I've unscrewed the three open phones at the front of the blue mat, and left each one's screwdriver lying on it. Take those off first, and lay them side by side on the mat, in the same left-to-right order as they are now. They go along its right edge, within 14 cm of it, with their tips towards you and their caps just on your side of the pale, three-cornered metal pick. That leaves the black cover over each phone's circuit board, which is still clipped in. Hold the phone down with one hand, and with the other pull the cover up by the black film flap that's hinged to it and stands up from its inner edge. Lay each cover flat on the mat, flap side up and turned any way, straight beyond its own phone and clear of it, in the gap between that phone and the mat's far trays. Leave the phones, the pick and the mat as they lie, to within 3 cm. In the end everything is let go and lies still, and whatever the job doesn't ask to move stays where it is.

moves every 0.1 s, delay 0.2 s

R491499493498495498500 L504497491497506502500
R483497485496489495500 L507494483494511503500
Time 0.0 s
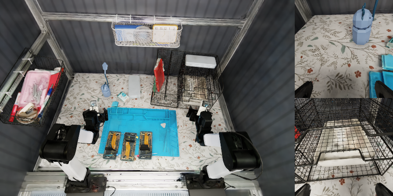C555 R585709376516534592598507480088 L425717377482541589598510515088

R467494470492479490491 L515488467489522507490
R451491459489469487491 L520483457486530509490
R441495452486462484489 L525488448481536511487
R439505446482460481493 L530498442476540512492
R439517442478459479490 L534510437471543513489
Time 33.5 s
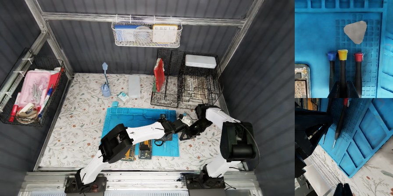C555 R552717328440576474570565528000 L527728339499595532600502497008

L501498500
L501498500
L501498500
L501498500
L501498500
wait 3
L501498500
L501498500
hold
hold
L502502499
L503505498
L503507497
L502510496
L501513496
L500515496
L498515495
L497514495
L497513495
L497513495
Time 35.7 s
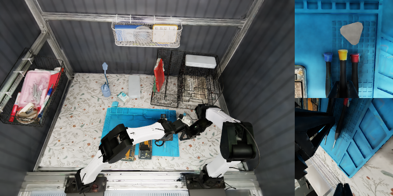C555 R552717328440576474570565528000 L528729339501594533600500497008

L496513495499501503493
L497511496
L498508497
L499504499
hold
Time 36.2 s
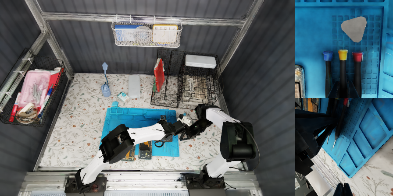C555 R552717328440576474570565528000 L528731338500594533600501497008

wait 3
L499501500499500500514
L499500500499500500510
L499500500499500500508
L500498500
L498486499
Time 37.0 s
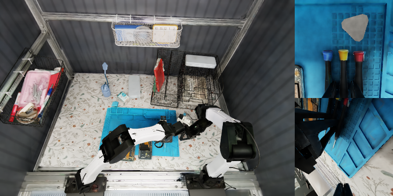C555 R552717328440576474570565528000 L528732338500594533600502496019

L496473498
L492454496
L489435494
L489435494503513496500
L489443493504526493500
L485462490505537493507
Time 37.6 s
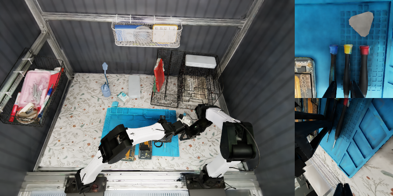C555 R552717328440576474570565528000 L525726336497595531600504495019

L487476491505542493507
R488503500500498501500 L492482494506545492508
R476505500499495501500 L495480496507547490505
R457509501499492502500 L497477496508548488507
R443512502498490502500 L498475494508549487500
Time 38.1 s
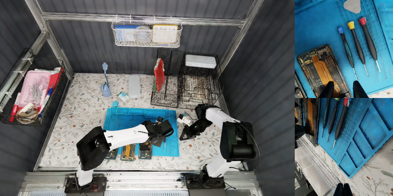C555 R552717327441576474570565529000 L514719329512595527589502455028

R436514506498490503500 L498475493508550487506
R434514508498491504500 L497476492508550487500
R434514508498492504500 L496478490508551487506
R434514506498492504500 L495479488508551487500
R443513503498494504500 L497482487507550488506
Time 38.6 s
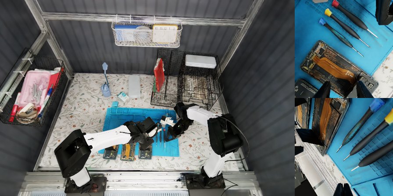C555 R530721327446575462563566540000 L506717325532593516552497415037

R453512501498496503500 L498485487507548488500
R464512498498499502500 L500497486506535490500
R468513497 L500509485504523492500
R470514495 L503516487503513493500
R471515494499502502500 L508515495504507492500
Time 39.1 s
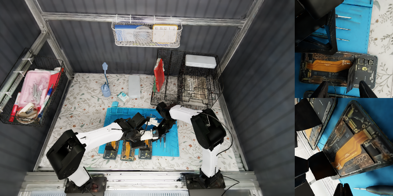C555 R512725328449574456558567546000 L501719321542591499505496400044

R478512497499502502500 L512505502504504491500
R485508500499502502500 L513497504504503492500
R492507501 L514490505504503492500
R494506500 L512489504503503493500
R494506499 L510489502502503494500
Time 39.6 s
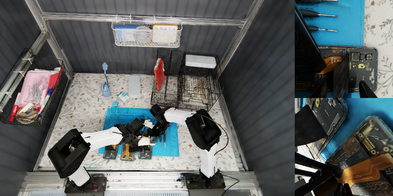C555 R505728327448574457558567546000 L499726318543590497499497400044

R495506499 L509490501501502494500
R496505499 L508491501501502495500
R496503499 L507492502501501496500
R497501499 L505493502502501497500
L503494502
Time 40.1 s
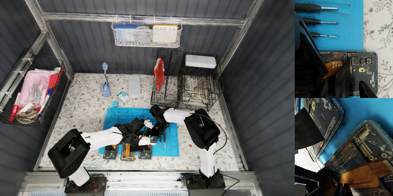C555 R504729327447573456558568544000 L501725319546589496497497400044

L502495502
L501495502
L501497501
hold
hold
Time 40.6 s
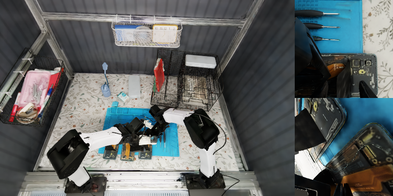C555 R504729327447572456557569544000 L502724319548588497496499400044

hold
R502504500 L501499498500500500484
R504509500501500498500 L502499496500500500484
R508517498501499494500 L502499493500500500477
R514524497502499491500 L502500492500499500486
R520529496503498487500 L500502494499498501486
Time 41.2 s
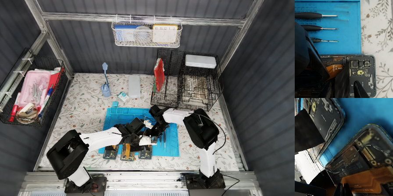C555 R504730327447572456557569544000 L502723318549587497495499400025

R525537495504498483500 L498505496499498502492
R525536494503498484500 L495507498498497502490
R524535494503498484500 L494507499499497502495
R525535494503498484500 L494507501500497502500
R525535494503498483500 L494507503501498503500
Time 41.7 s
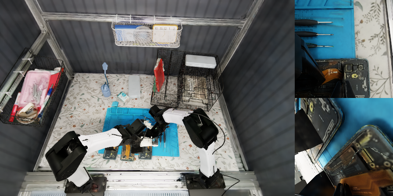C555 R503731327447572456557569544000 L504722316550586495494498400002

R525535494503498483500 L495507503501499503500
R525535494503498483500 L495507503501499503500
R525535494503498484500 L495504502
R525535494503498484500 L496501502
R525535494503498484500 L496496501
R525535494503498484500 L496492500
R525535494503498483500 L496485499
R525535494503498483500 L496480498
R525535494503498483500 L496479498
R525535494503498483500 L496477497
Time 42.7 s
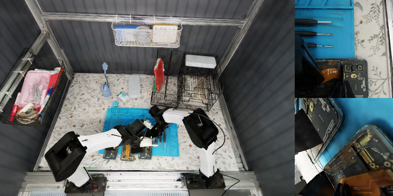C555 R503731327447572456557569544000 L504721315550586496495498400001

R525535494503498484500 L496478496
R525535495503498484500 L497481496
R525535495503498484500 L499484495
R525535494503498483500 L501484493
R525535494503498484500 L502482493
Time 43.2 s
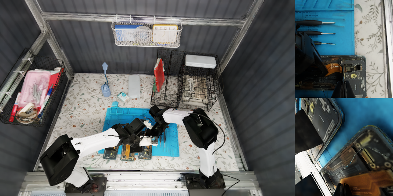C555 R503731327447572456557569544000 L502716316548588499496501400001

R525535495503498484500 L503481492
R525535495503498484500 L504483494498500498500
R525535494503498484500 L504487494497500498500
R525535495503498484500 L504490495497500498500
R525535494503498483500 L504490495497500498500
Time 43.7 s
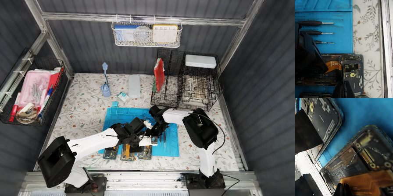C555 R503731327447572456557569544000 L502714315547588499496502400001

R525535494503498483500 L504489495497500498500
R525535495503498484500 L504490495497500498500
R525535495503498484500 L504491496497500498500
R525535495503498484500 L504493496498500498500
R525535494503498484500 L502496496
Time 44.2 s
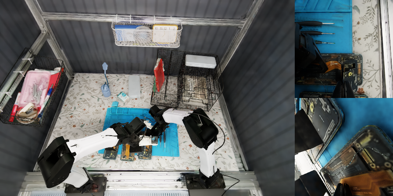C555 R503731327447572456557569544000 L502713315547588499496501400001

R525535495503498484500 L501498497
R525535494503498484500
R525535494503498483500
R525535494503498483500
R525535494503498483500
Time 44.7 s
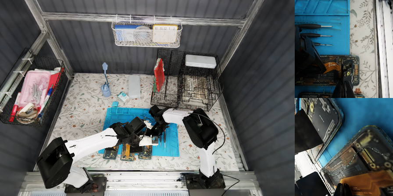C555 R503731327447572456557569544000 L502711314548588497496499400001

R525535495503498484500
R525535495503498484500
R525535495503498484500
R525535495503498484500
R519527496502498488500 L500497501
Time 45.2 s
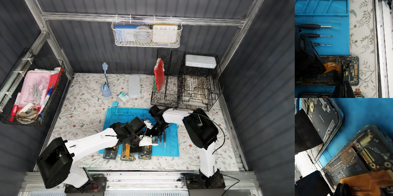C555 R503731327447572456557569544000 L502711314548587497496499400001

R513518497502499491500 L500494501
R509511498501499495500 L500490501
R504503499501500498500 L500488501
R504496501500500499500 L499487501
R505490502500500500500 L498488501
R512487503501505500500 L497490503
R519486504501509500500 L496492505
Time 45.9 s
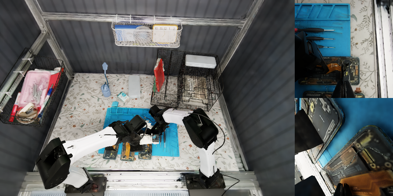C555 R503731326447572455557569544000 L503707314549587498496500400001

R532484505502515500500 L496494509497500501500
R540483508503519500500 L497497511495501501500
R532486509504516500500 L497501510495501502500
R528488508504517500500 L497507512491501503500
R527489507504519500500 L497509514488501503500
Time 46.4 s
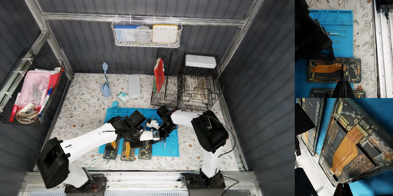C555 R513727326442572462564569534000 L504702318551586498497499400001

R526491504504522499500 L498509526483500502500
R522491506504525499500 L499509532479500501500
R515493508505525499500 L499509533476500501500
R513495509505526498500 L498510529474501500500
R513496510505527497500 L497510523473501500500
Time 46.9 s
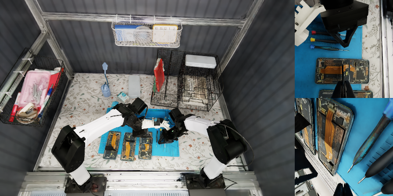C555 R523724325435572477570569518000 L506702331550586487501484401001

R513496511506528497500 L496510519472501500500
R513497512506529497500 L494513515476501501500
R513497512505529498500 L493516512479502501500
R511497513505525498500 L492519509483502501500
R508497513505521498500 L492522511485502501500
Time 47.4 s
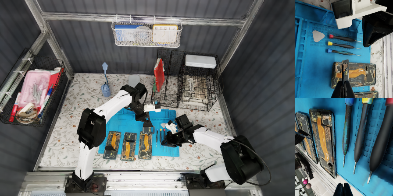C555 R527723323433574498574567496000 L508704348552580470504462407001

R505498512505514498500 L492523509488502501500
R504499511505509499500 L492524508490502501500
R504499510505506499500 L492524507491502502500
R504499508505504499500 L493524509492502501500
R504499507505504498500 L493524510494502501500
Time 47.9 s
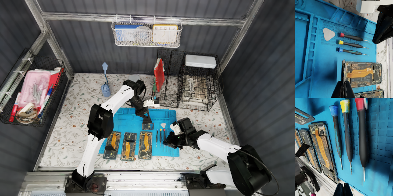C555 R529723325434575509573566483000 L508709357552577463503455411001

R504499507506503498500 L492525509496501502500
R504499506505503499500 L492523506502502502500
R502499504504501500500 L494522504508503503500
R501500502 L494522503514504504500
L493523501518504505500
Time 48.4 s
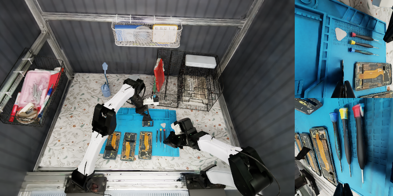C555 R530723326436575514573566483000 L507714363553577465503457410001

L495521498521505505500
L499515500525505503500
L502508503524505501500
L503504506522504501500
L502505506518503501500
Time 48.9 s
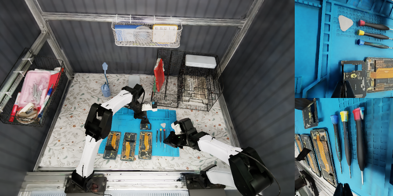C555 R530723326436575515573566484000 L505722360549584477501473404001

L500507502514502501500
L499508498511502501500
L499505499509502501500
L499504500506502502500
L499504501504502502500
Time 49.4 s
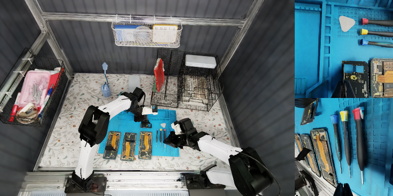C555 R530723326436575515573566484000 L505723360550586491498490401001

L498504500503501502500
L497504498502501502500
L497504498
L497503497
L497503497
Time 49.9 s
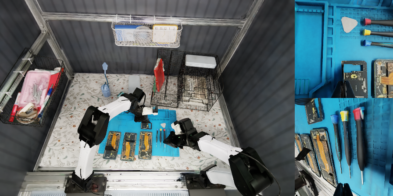C555 R530723326436575515574566484000 L506723361550586494498494400001

L497503497
L497503497
L498503497
L498503498
L498503498
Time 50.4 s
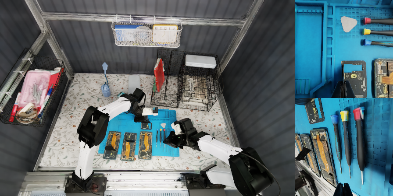C555 R530723326436575515573566484000 L506723361550587495497496400001

L498502498
L498502499
L498502499
L498502499
L498502499
L498502499
L498502499
L499502499
L499502499
L499502499
L499502499
L499502499
L499502499
L499501499499500501530
L499501499499500501530
L501499500500500499520
L506497504502500497500
L507481505502500496500
L507466504502500496500
L508464506503501496500
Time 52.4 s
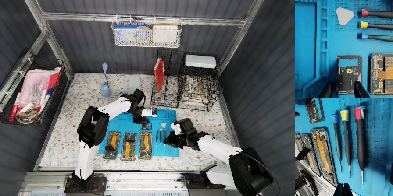C555 R530723326436575515573566484000 L503724359546589492498493400030

R489500498500504500500 L500462496504501496508
R479500496501507500500 L492464483505501496508
R474500497501509499500 L487466476505502497500
R468499503503514500500 L484472473506502497500
R463499508504519500500 L484481474506502497500
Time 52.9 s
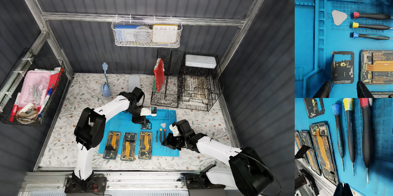C555 R526723323436575513574566484000 L500717355544589491498491400037

R458501507504522500500 L481490471506502498500
R469501511504520500500 L489490485507502497500
R467496516505522501500 L490489488508502496505
R461491518507523503500 L489488486509502496505
R452490515507523503500 L483491477508502497500
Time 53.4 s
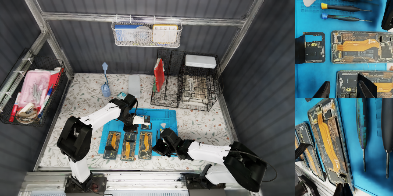C555 R513726318440578520574563476000 L490714340540591489496490401039

R463492514506519503500 L489489486508502496500
R465494516506520503500 L488491488508502496500
R467496515506521503500 L487496487507502496500
R466498511505519502500 L485499485506502497500
R469498510505514503500 L492504496507502496500
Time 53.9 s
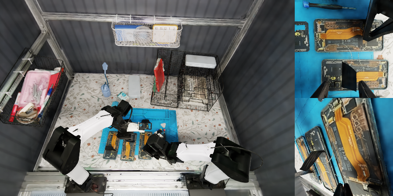C555 R500726318444577531570564467000 L484713331538592491494493400042

R476499513504512503500 L500508507506501496500
R480501513504509502500 L504512512506501495500
R484501511504507502500 L506509514506500495500
R484500509504505502500 L507509513505500495500
R485500509504505502500 L507508512505500495500
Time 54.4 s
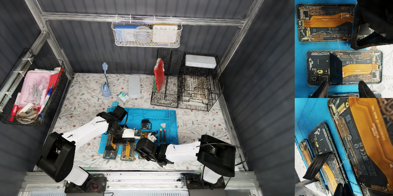C555 R490728319448577538566564460000 L477718325537593491492494401042

R485500508504504502500 L507508511505500495500
R485500508504504502500 L507508511505500495500
R486500508504504502500 L507507511505500495500
R485500508504504502500 L507507512504500495500
R487500508504504502500 L507505511504500495500
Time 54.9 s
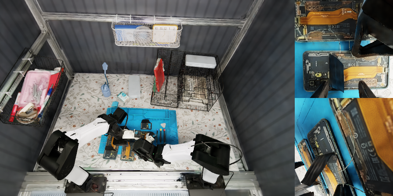C555 R487729320449576539565564460000 L477722325537593492492495400042

R489499508503504502500 L507502511504500495500
R492498508503504501500 L507500510504500495500
R492497507503504501500 L506498510504500495500
R493498507504504501500 L506499509504500496500
R495500507503504501500 L506499507503500496500
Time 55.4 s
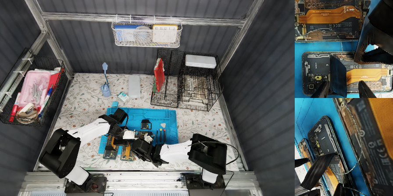C555 R485730320448576539565565460000 L478724326537592493492495400042

R496500505503503500500 L505499504502501497500
R497499504 L504499501
R497497503 L503499500
R499498501 L501499499
hold
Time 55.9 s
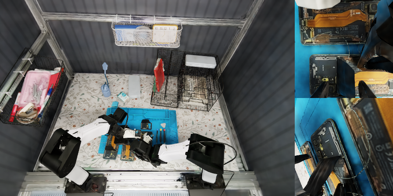C555 R483730322450575543563566459000 L479724328540592496492499400042

hold
hold
R499505501499499499500 L499499502499499500486
R499510502498499497500 L499499506499498500486
R506519499497499494500 L499499509499499500478
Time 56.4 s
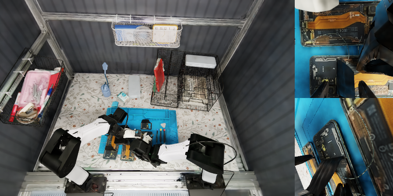C555 R483729322450574544563566460000 L479724328541591496492499400039

R514524495495498490500 L500497512500499500486
R526532490493498486500 L501494512501500500485
R535541486491498481500 L502493509502500500492
R534541486491497482500 L502495505501500500490
R533539486492497482500 L502496503
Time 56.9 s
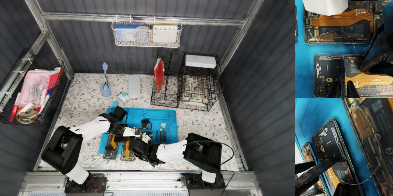C555 R482731322450575544563566460000 L479724331541591495493498400007

R533539486492497482500 L501496502
R533539486492497482500 L501496502
R533539486492497482500 L501496502
R534539486492497482500 L501494501
R534539486492497482500 L501491501
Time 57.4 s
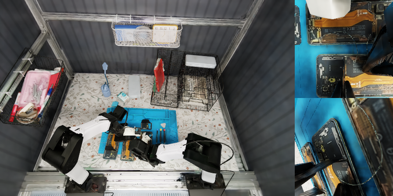C555 R482731323450575544563566460000 L479724331541591496492499400001

R534539486492498482500 L501488502
R534539486492497482500 L501484503
R534539486492498482500 L501479504
R534539487492498482500 L500476505
R534539487492498482500 L500479504
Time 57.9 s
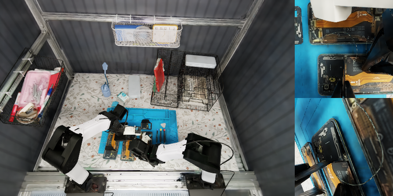C555 R482731323450575544563566460000 L479722332540591494492497400001

R535539487492498482500 L500481503
R534539487492498482500 L499485501
R534539487492498482500 L499485502
R534539487492498482500 L499485503
R534539487492498482500 L499486503
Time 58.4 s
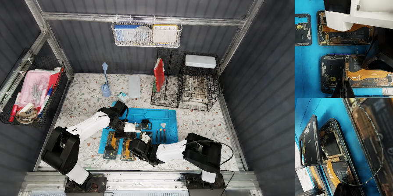C555 R482731323450575544563566460000 L480716333540591495493497400001

R534539487492498482500 L499486504
R534539486492498482500 L499487503
R534539486492498482500 L499489502
R535539487492498482500 L499492501
R535539487492498482500 L499494501
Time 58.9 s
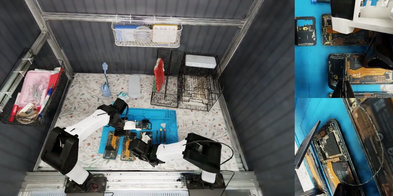C555 R482731323450575544563566460000 L480713334540592494493497400001

R535539487492498482500 L500494501503501498500
R535539487492498482500 L500494502503501498500
R535539487492498482500 L500494502503501498500
R535539487492498482500 L500497501
R534539486492498482500
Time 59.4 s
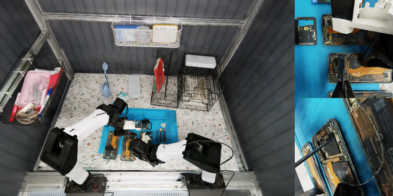C555 R482731323450575544563566460000 L480712334540591495494497400001

R534539486492498482500
R535539486492498482500
R535539487492498482500
R535539487492498482500
R535539487492498482500
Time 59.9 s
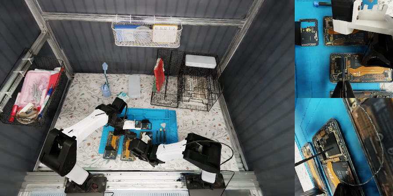C555 R482731323450575544563566460000 L480711335541591496493499400001

R526530490494498487500 L500489506
R517521494496498491500 L501477513
R510512497497499495500 L502472520507498500500
R505504499499499498500 L503476522512497501500
R505497498499499499500 L501491518515497502500
R505489498500499501500 L500494523519496502500
R513483497499495501500 L500498525522496502500
